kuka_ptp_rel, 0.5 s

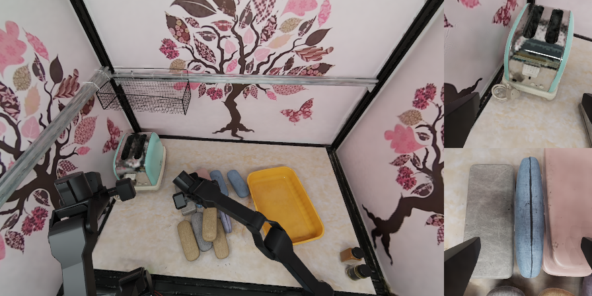R joints 58 139 130 -54 17 28, 346 158 104, 47 22 -85, 43 -90 1, 86. L joints 25 54 73 -57 1 1, 242 411 316, 73 31 -61, 39 -92 0, 86. Camera -43 18 885, 64 4 -77, 6 -100 0

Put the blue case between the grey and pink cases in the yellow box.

R: PTP_REL {A1 1.64, A2 2.14, A3 -1.70, A4 6.20, A5 1.15, A6 1.46}
L: GRIP(86.0)
